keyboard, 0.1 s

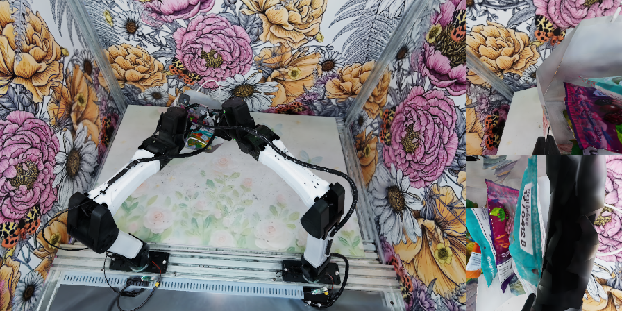R -30 642 593, -41 45 79, 44 -67 60, 12. L -191 668 620, -18 33 93, 90 44 2, 3. Camera 980, 2 83 56, 100 -3 0

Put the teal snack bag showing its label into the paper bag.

R> r2 z19 L> x3
